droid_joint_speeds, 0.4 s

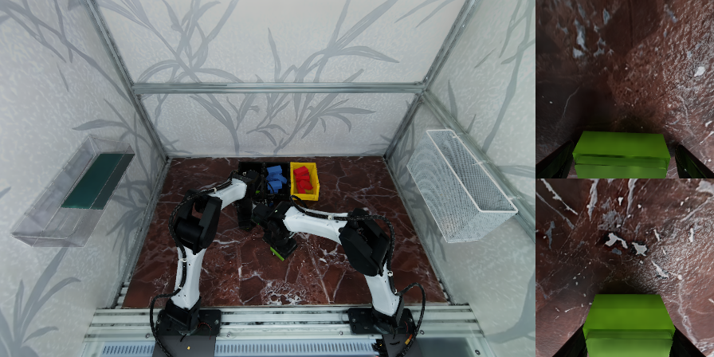R joints 55 121 89 -59 0 99, 232 11 38, -1 -1 -100, -71 -71 1, 63. L joints -23 123 89 -54 0 55, 369 141 16, 0 0 -100, -98 -18 0, 87. Camera -122 55 884, 64 0 -77, -1 -100 0

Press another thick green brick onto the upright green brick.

[0.00, -0.14, 0.08, 0.00, 0.00, 0.00, 0.17, 0.00, 0.00, 0.01, -0.01, 0.00, 0.01, 0.03]
